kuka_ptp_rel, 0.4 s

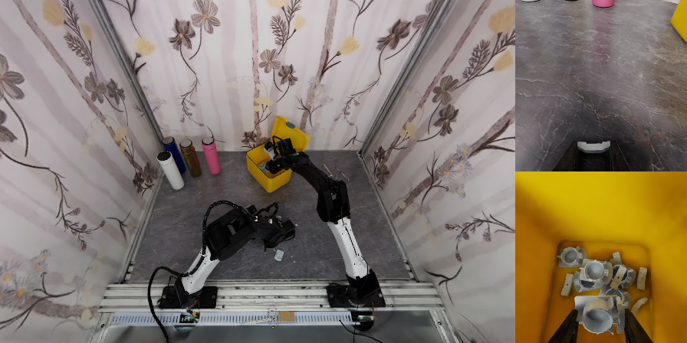R joints 23 149 135 -37 -13 -12, 583 -14 70, 47 45 -76, 65 -76 -5, 41. L joints -58 126 72 -45 -60 -101, 308 87 13, 72 51 -48, 59 -81 2, 28. Camera -131 62 897, 63 -1 -77, -1 -100 1

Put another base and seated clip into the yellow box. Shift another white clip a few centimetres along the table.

R: PTP_REL {A1 0.01, A2 0.39, A3 0.97, A4 -0.78, A5 0.17, A6 0.00}
R: GRIP(35.4)
L: PTP_REL {A1 0.04, A2 -0.02, A3 -0.05, A4 0.32, A5 0.05, A6 0.21}
L: GRIP(23.1)
